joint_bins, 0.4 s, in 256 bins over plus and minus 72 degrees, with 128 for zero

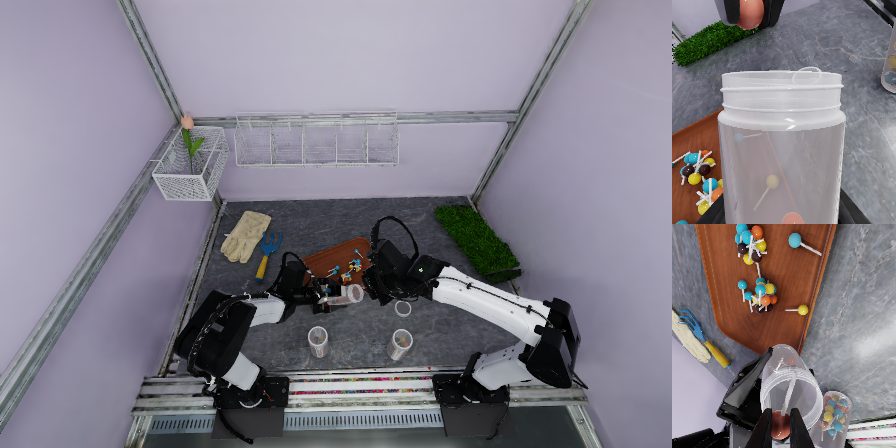R joints 51 84 70 -44 0 105, 237 -16 166, 33 41 -85, -73 -46 -50, 13. L joints -25 88 27 24 49 50, 246 48 82, 16 -90 -40, -95 -3 -31, 55. Camera -130 74 894, 64 -1 -77, -2 -100 0

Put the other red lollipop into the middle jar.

132 131 121 137 129 129 20 128 128 128 128 128 128 110
